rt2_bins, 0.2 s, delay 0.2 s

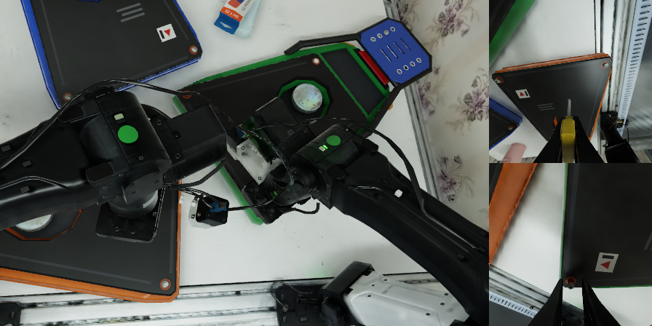R 177 -177 80, 10 7 -99, 59 -81 0, 27. L 135 26 159, -1 0 -100, -98 18 1, 12. Camera -11 -5 735, 35 -20 -92, -7 -98 19

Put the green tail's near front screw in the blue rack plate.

0 128 128 128 128 129 128 182 128 128 128 128 128 128 255
